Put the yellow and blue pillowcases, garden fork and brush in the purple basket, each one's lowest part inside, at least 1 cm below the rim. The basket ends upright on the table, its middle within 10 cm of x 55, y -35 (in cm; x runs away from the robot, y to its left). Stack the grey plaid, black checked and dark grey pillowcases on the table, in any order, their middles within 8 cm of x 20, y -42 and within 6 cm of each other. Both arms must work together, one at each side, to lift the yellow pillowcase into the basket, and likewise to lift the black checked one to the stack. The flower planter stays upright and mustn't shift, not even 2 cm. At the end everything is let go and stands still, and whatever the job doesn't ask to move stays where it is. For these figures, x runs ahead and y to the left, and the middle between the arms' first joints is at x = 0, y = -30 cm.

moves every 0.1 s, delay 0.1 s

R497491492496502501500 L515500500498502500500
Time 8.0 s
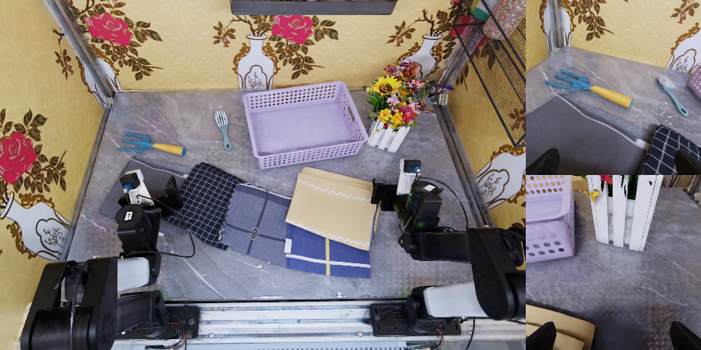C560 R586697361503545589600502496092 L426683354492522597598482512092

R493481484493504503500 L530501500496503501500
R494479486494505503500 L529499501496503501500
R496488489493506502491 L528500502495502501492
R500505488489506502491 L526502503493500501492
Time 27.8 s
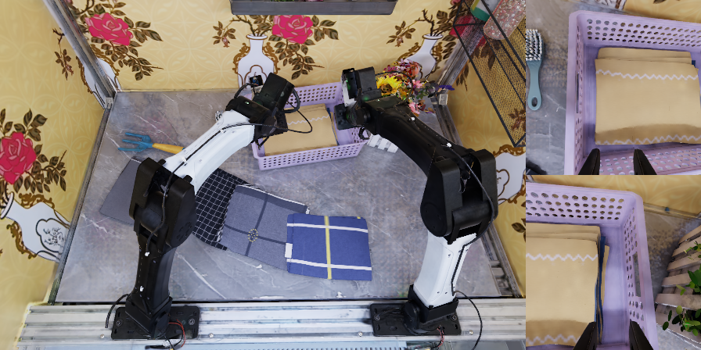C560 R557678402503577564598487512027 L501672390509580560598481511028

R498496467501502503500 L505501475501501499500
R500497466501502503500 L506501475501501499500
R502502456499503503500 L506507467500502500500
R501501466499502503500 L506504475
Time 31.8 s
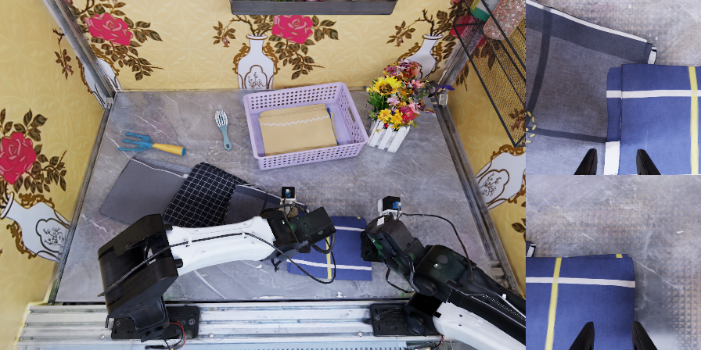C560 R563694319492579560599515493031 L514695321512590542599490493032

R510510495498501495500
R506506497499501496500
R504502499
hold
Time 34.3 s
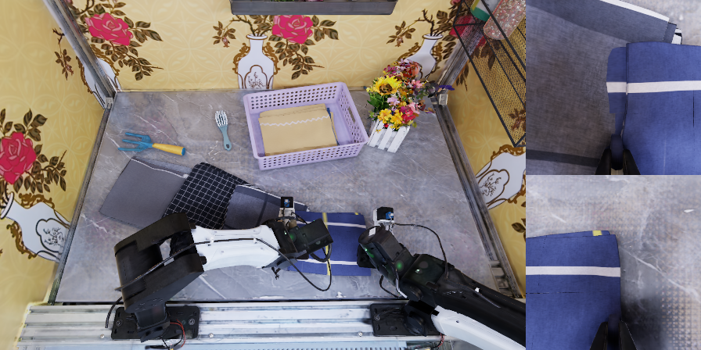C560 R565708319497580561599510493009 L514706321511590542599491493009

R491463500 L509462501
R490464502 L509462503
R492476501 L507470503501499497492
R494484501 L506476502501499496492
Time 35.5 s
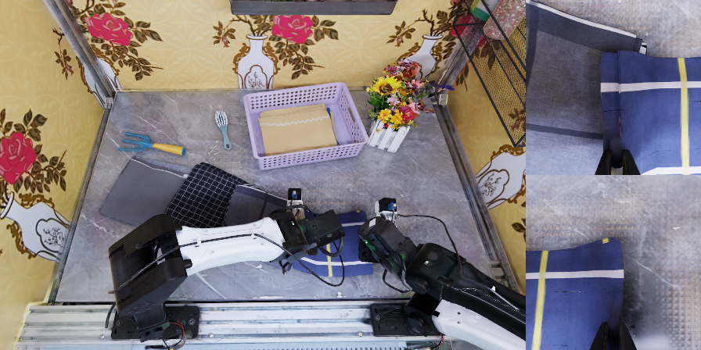C560 R563696319497581559599509492009 L517695320511590541599491493009

L499500502
L499500502
L499500502
L500500502
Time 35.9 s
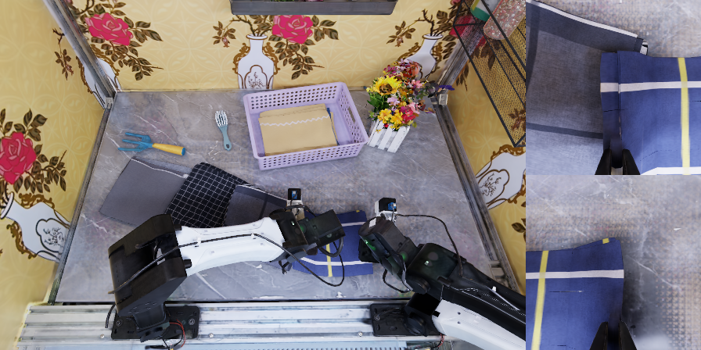C560 R563696319497581559599509493009 L517695320511591541599491493009

hold
hold
L500500502
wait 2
R499494501 L500494503501499498492
R498487502499500499491 L500487505501499497492
R496471508500500498491 L501472510501499493492
R497461513500500496491 L501458515501499489492
R498458525501499493491 L499451525502498489492
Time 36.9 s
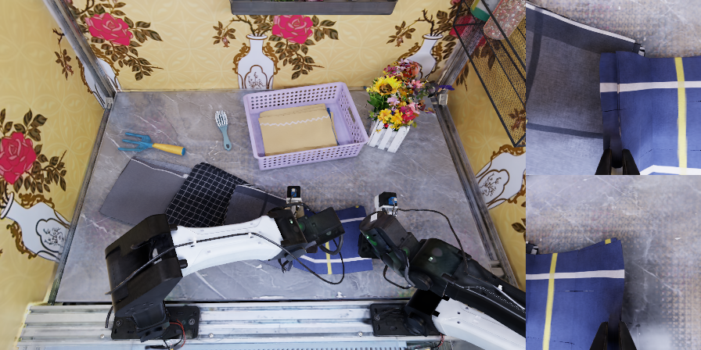C560 R560689321495580560599511494009 L517691321513590542599488494009

R501462533501499491491 L497452533503498491492
R501469542502497489491 L495459542504498495492
R498472549503495489491 L492465546505499499492
R496476548505494491491 L492472542504499500492
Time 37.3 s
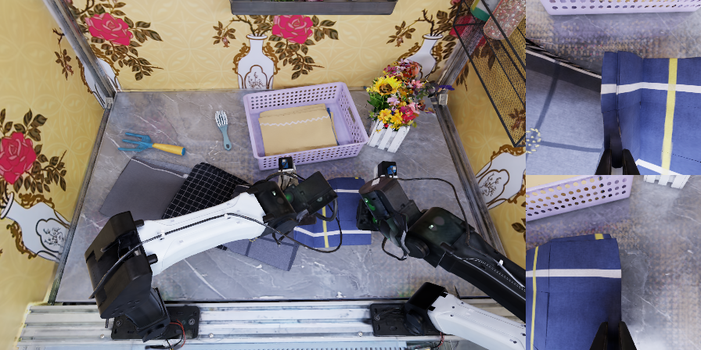C560 R559675333501578562600505493009 L516675333520586548597477499009

R495477545506494493491 L493480539504499501492
R495480542506494494491 L494488537503499502492
R498488528504496495491 L497498526501501503492
R498491530504496495491 L497498529502500502492
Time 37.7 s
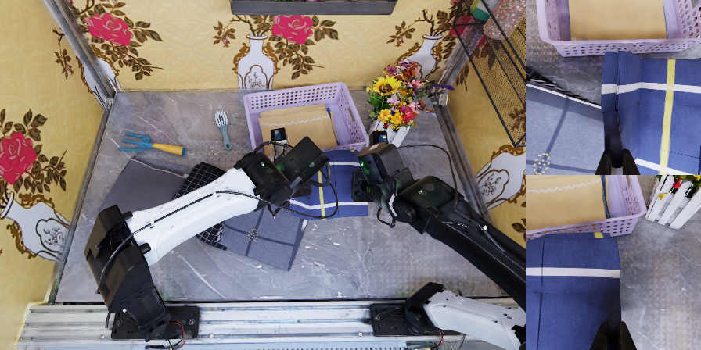C560 R557667347502575566600499498009 L514666345520583553597476502009

R498493534504496495491 L497497532503499500492
R496491543505496495491 L497494541505498499492
R496492547506496496491 L497494546506497498492
R496492548507496496491 L500494547506498497492
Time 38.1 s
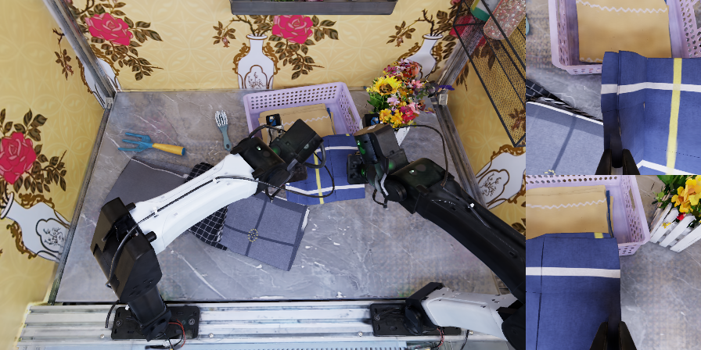C560 R555664358502573569600495502009 L511664354516582555597477505009

R496493549507496496491 L501494548507498496492
R498495535505498497491 L504496537506499496492
R498495535505498497491 L505495538507499496492
R499495538506498497491 L505494541507499496492
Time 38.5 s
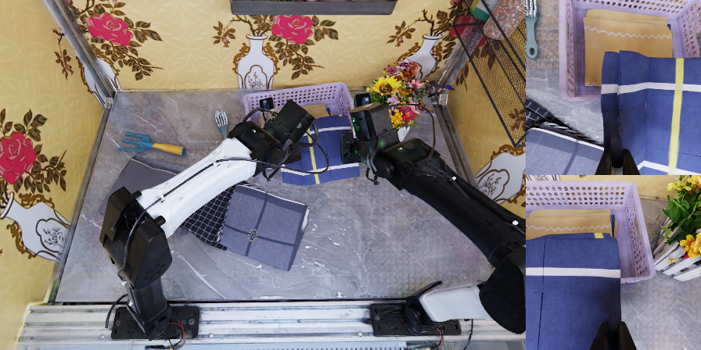C560 R553662371500569572600493506009 L508663365514580559597477508009

R499495547506498497491 L504492549508498495492
R501498536505499497491 L503495540507499496492
R501497535505498497491 L503495539507499496492
R501497537506498496491 L504494542508499495492
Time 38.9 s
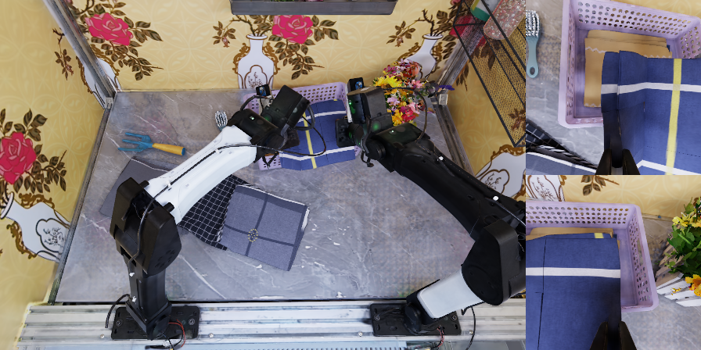C560 R551660382499566575599491509009 L507661375513577562596475511009

R499496547506498496491 L503491550509498494492
R502499536505499497491 L502493541508499495492
R502500536505499497491 L503494541507499495492
R503500537504499496491 L503493543508499495492
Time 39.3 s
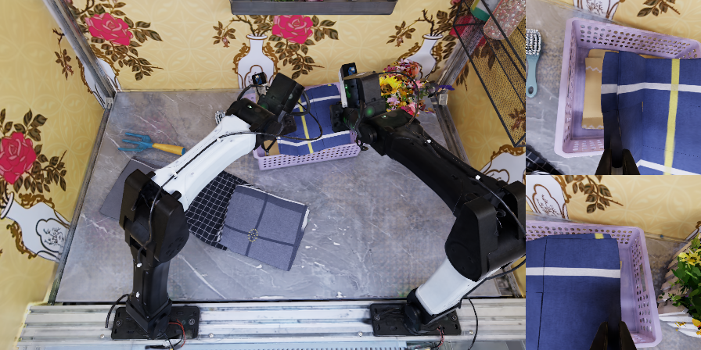C560 R549658394497562579599489512009 L505660385512574566595473513009

R501500546505499496491 L502492550508498494492
R502513545501499495491 L499503550504499494492
R503524542497500495491 L500513547501501494492
R506539528490502494491 L502528534495504495492
